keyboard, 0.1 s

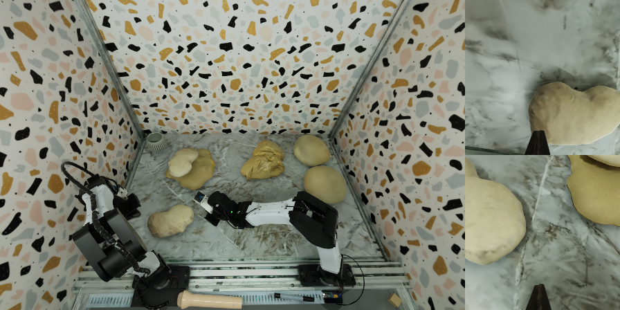R -100 815 373, -62 66 42, 48 -11 87, 0. L -368 777 334, 19 96 18, 77 -26 58, 0. Camera 878, 1 77 64, 100 -2 0

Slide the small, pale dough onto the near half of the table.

R> a2 f4 s3 L> f3 s1
